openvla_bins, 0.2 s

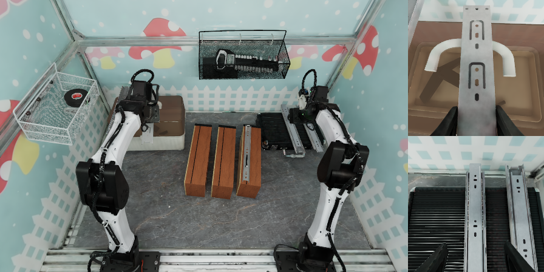R 435 -88 1008, -1 1 100, 100 -1 1, 65. L -229 -85 890, -11 -3 99, 99 -5 11, 41. Camera 873, 1 -63 -78

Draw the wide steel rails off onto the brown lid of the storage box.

128 128 128 128 128 128 171 128 128 128 127 127 128 0
